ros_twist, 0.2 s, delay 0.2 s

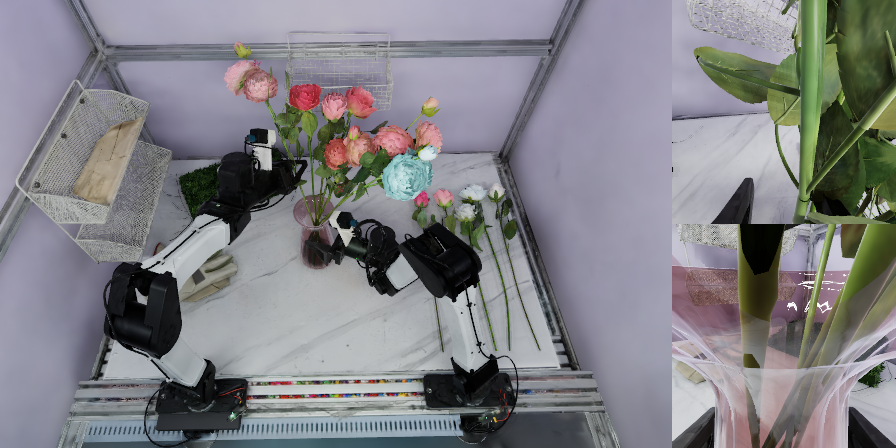R 371 41 129, 43 90 4, 90 -43 -2, 78. L 455 83 289, 74 -64 -23, -49 -73 47, 40. Camera -194 -6 994, 56 0 -83, -2 -100 -1

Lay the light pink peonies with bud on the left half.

right_twist: {linear: {x: 0.000, y: 0.000, z: 0.000}, angular: {x: 0.00, y: 0.00, z: 0.00}}
right_gripper: {position: 0.070}
left_twist: {linear: {x: -0.002, y: 0.000, z: -0.003}, angular: {x: 0.00, y: 0.00, z: 0.00}}
left_gripper: {position: 0.020}
